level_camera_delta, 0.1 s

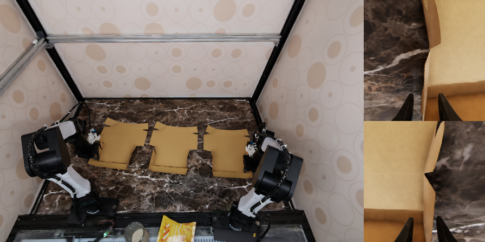R 340 856 379, -7 100 -1, 100 7 -5, 33. L -432 853 437, 13 99 -5, 99 -13 -9, 33. Camera 887, 1 78 62, 100 -1 0

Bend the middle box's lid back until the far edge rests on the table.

R493454504501500504514 L509456502502504496512
